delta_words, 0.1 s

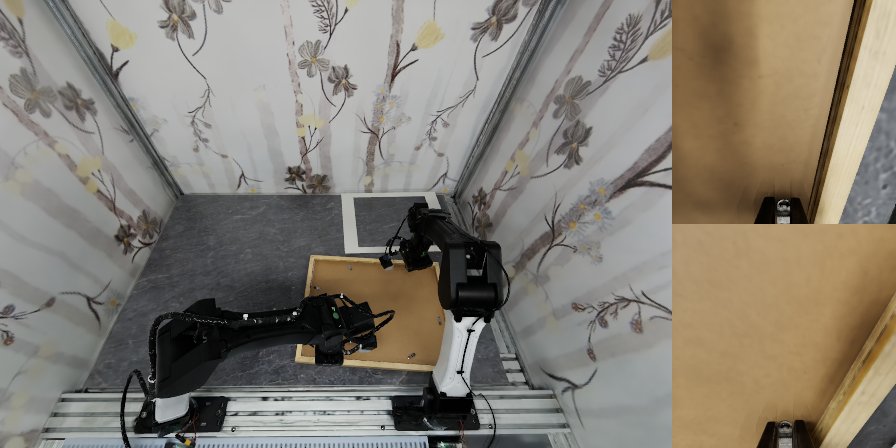R 250 779 457, -1 100 -2, -26 2 97, 8. L -12 776 195, 0 100 0, 2 0 -100, 8. Camera 803, 0 77 64, 100 -1 0

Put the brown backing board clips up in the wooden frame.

R right 1 up 2 away 4 tipaway 1 tipright 1 close 8 L right 3 down 4 away 2 tipaway 1 close 8
